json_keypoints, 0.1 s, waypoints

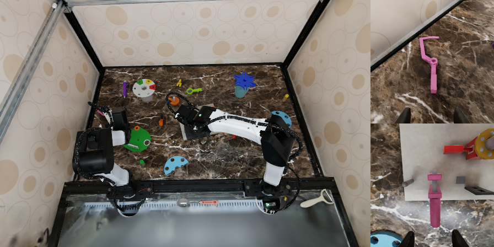R 237 7 102, 29 6 -96, 19 -98 0, 43. L 333 419 51, 61 54 -58, 65 -76 -2, 48. Camera -150 43 923, 47 1 -88, -2 -100 -2
{"right": {"points": [203.0, 0.4, 216.4, 231.1, 38.2, 101.5, 243.3, -24.1, 101.6]}, "left": {"points": [260.3, 353.9, 120.8, 355.4, 393.4, 50.5, 311.2, 444.6, 52.0]}}

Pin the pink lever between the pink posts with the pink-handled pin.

{"right": {"points": [209.1, 1.4, 197.8, 236.6, 38.9, 82.8, 249.0, -22.7, 82.8]}, "left": {"points": [260.1, 354.8, 121.4, 354.9, 393.7, 50.7, 311.8, 444.2, 51.8]}}
